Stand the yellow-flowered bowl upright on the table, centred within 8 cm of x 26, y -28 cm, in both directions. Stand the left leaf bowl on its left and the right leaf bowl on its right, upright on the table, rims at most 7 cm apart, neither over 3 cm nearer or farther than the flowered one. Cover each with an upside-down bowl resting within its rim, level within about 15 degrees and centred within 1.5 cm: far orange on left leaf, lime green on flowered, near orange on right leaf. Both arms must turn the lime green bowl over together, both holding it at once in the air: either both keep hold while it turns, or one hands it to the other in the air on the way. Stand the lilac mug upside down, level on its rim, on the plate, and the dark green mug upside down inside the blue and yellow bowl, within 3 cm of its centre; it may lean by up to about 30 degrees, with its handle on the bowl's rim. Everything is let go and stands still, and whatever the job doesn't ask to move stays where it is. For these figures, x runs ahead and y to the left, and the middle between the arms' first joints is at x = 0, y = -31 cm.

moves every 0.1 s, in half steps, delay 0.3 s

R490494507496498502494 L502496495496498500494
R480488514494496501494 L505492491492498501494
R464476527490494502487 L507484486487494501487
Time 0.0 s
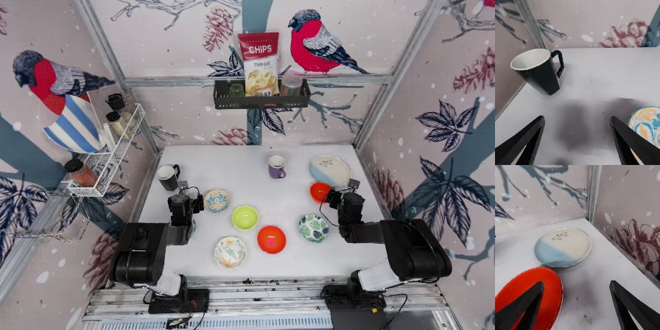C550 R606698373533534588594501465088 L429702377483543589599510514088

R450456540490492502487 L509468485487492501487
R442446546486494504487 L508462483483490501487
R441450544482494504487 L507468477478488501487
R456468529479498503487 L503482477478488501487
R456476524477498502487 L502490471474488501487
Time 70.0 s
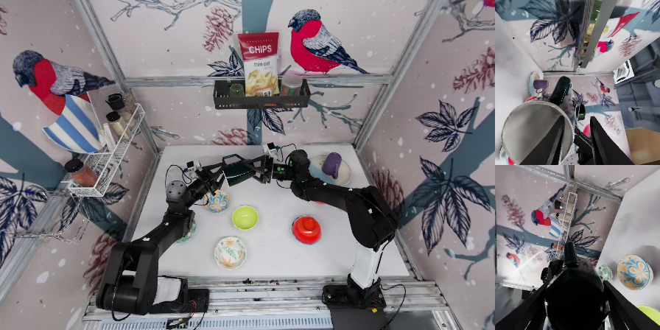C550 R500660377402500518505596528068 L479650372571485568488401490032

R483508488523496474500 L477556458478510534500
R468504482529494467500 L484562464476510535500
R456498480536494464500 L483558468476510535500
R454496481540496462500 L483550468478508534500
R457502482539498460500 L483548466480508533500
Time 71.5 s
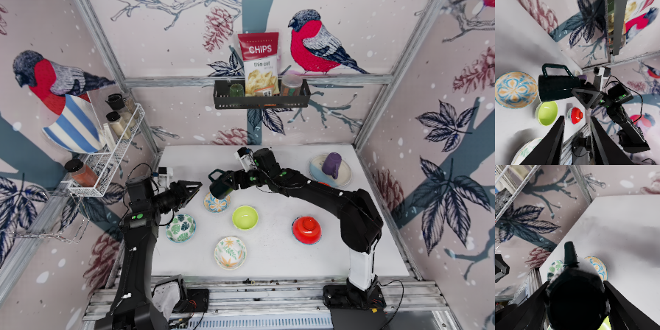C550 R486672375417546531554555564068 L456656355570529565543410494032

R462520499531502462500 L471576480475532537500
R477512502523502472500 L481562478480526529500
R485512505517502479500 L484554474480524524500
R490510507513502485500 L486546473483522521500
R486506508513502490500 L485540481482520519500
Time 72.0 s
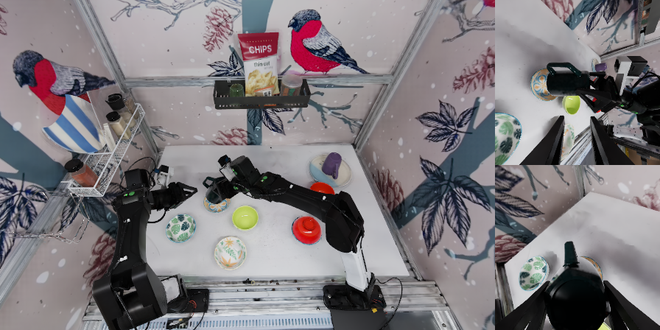C550 R476678373433561543565522572068 L448668356568552552564423493032

R482502504512500492500 L487540482481516515500
R482492499508500499500 L494530476482512508500
R485488500 L496524477483510506500
R486486504504500505500 L497522479482510504500
R489490505502500505500 L495524480482510504500
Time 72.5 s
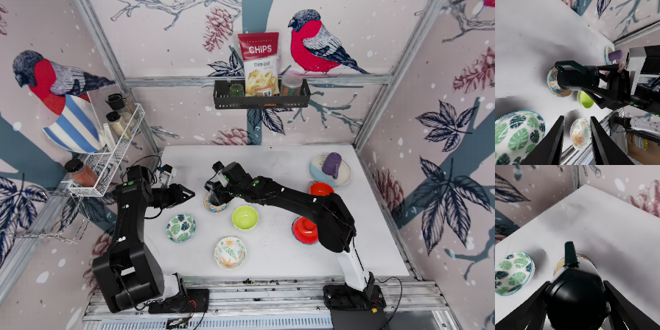C550 R475683373441565548568508573068 L444673357565563543573433488032

R486496504502498505500 L495526480482510504500
R486502502501498508500 L495526480482510504500
R486500502501498508500 L499520478481508502500
R487498501501498508500 L501514478482506499500
R489496500501498506500 L505512476483504497500
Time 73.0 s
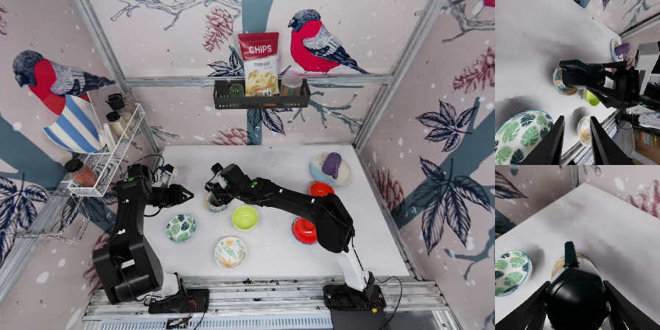C550 R475685373443566549569505573068 L442676357562568539577438485032

R489496500501498506500 L506510475482502495500
R489496500501498506500 L508510474484502494500
R489496500501498506500 L508510474484502494500
R491496500 L507510477484502494500
R493498499 L507508481487500495500
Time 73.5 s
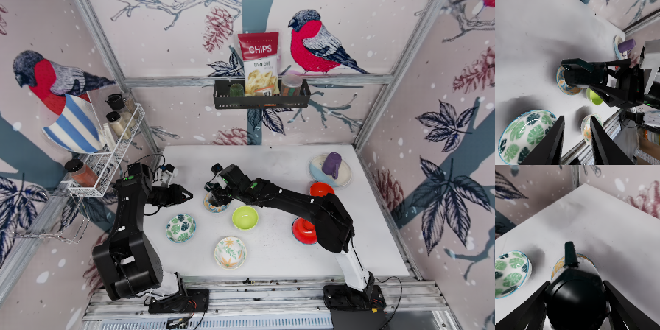C550 R474685373442565550568505573068 L441677358561570537579441483032

R494500496 L504504485489500496500
R497502497 L502500490
R498502496 L502498495
hold
hold
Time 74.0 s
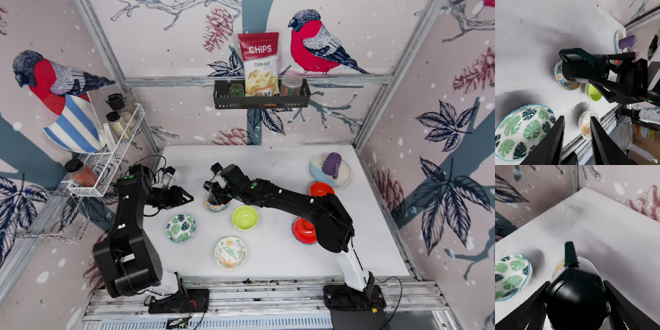C550 R473685374441563551568505573068 L442679355563571532577438487032

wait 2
R497502493497500497500
R495506485493500494500
R496512486493500494500
R498514490496502495500
R499512498
